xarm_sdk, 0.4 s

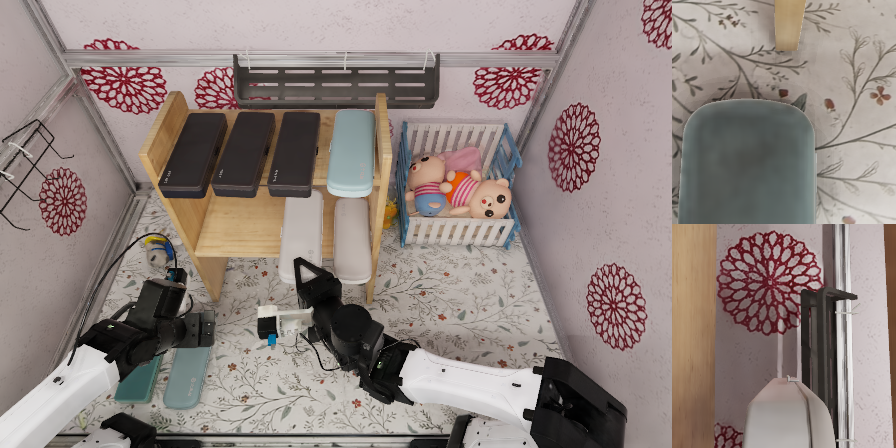R 259 1 290, 86 51 1, -1 -1 100, 19. L 236 246 114, 55 -2 -84, -1 -100 2, 91. Camera -127 -64 883, 64 0 -77, 0 -100 0
right.set_servo_cartesian([259.0, 0.7, 289.8, 89.2, -0.2, 120.4])
right.set_gripper_position(179)
left.set_servo_cartesian([235.8, 246.3, 114.4, 178.8, -33.2, 0.1])
left.set_gripper_position(845)

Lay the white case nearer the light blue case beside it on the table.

right.set_servo_cartesian([192.5, 5.8, 287.1, 90.7, 0.6, 118.5])
right.set_gripper_position(0)
left.set_servo_cartesian([226.1, 230.5, 168.7, 179.8, -31.5, 4.0])
left.set_gripper_position(850)
